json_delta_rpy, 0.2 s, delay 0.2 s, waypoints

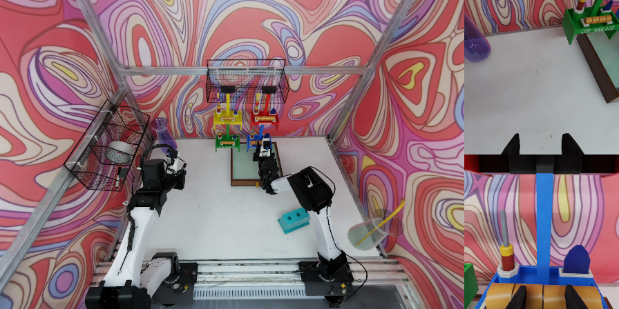R 551 -93 163, 99 2 15, 2 -100 -2, 33. L 327 276 236, 81 -15 -57, -18 -98 0, 32. Camera -122 58 885, 64 0 -77, -1 -100 -1

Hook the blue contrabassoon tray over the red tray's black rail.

{"right": {"position": {"x": -5.8, "y": 1.1, "z": 25.7}, "rotation": {"roll": 1.1, "pitch": -2.5, "yaw": -0.7}, "grip": 0.36}, "left": {"position": {"x": -0.5, "y": 0.1, "z": 0.4}, "rotation": {"roll": 0.2, "pitch": -0.1, "yaw": 0.2}, "grip": 0.36}}
